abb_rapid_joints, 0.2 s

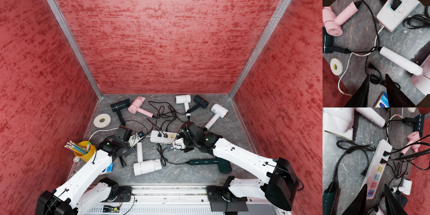R joints 45 77 54 -32 -2 -66, 242 -54 149, 39 42 -82, 81 26 52, 36. L joints -23 59 39 -42 -7 33, 237 227 118, 48 -6 -88, -73 -59 -35, 36. Camera -90 44 877, 62 0 -78, 0 -100 0
T_ROB_R: MoveAbsJ [45.3,76.8,54.0,-31.9,-2.0,-66.2], vmax, fine, tool0;
T_ROB_R: g_MoveTo 35.8;
T_ROB_L: MoveAbsJ [-22.7,59.0,39.0,-41.8,-6.9,33.4], vmax, fine, tool0;
T_ROB_L: g_MoveTo 35.7;

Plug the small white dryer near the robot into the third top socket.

T_ROB_R: MoveAbsJ [51.3,70.9,48.8,-23.0,4.1,-73.6], vmax, fine, tool0;
T_ROB_R: g_MoveTo 36.0;
T_ROB_L: MoveAbsJ [-18.1,64.0,43.6,-47.1,-4.1,23.9], vmax, fine, tool0;
T_ROB_L: g_MoveTo 41.3;
